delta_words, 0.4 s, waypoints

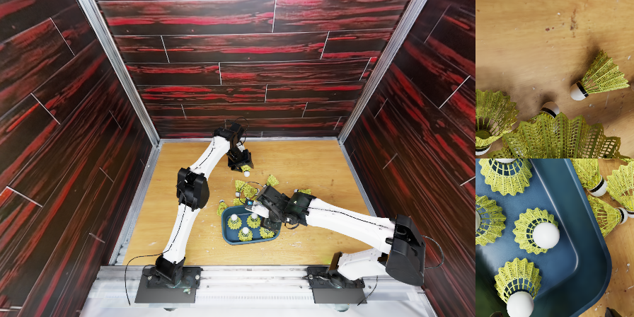R 102 744 315, -23 92 33, 33 -25 91, 64. L 27 751 553, 45 89 -2, 89 -45 3, 53. Camera 884, -2 77 63, 100 2 0

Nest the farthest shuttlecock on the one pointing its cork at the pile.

R left 28 up 68 away 53 tipaway 33 ccw 22 tipright 8 open 1 L right 3 up 5 near 70 tipnear 22 ccw 10 tipright 10 close 5
